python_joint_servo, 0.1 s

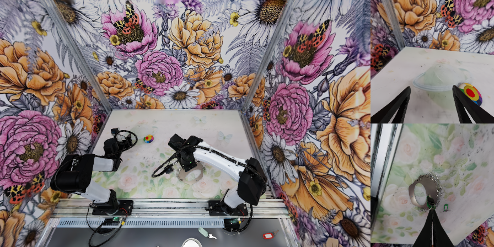R joints 52 86 72 -68 0 -68, 179 -76 142, 11 11 -99, 86 48 15, 2. L joints 2 90 21 54 -2 -4, 393 324 109, 96 7 -27, 9 -99 7, 76. Camera -149 -83 875, 65 1 -76, 0 -100 0
right.servo_j([0.906, 1.504, 1.263, -1.183, 0.008, -1.181])
right.gripper.move(0.002)
left.servo_j([0.042, 1.573, 0.359, 0.936, -0.028, -0.075])
left.gripper.move(0.076)

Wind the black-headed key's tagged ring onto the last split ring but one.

right.servo_j([0.819, 1.437, 1.211, -1.139, 0.020, -1.020])
right.gripper.move(0.000)
left.servo_j([-0.002, 1.328, 0.391, 0.531, 0.052, 0.006])
left.gripper.move(0.035)
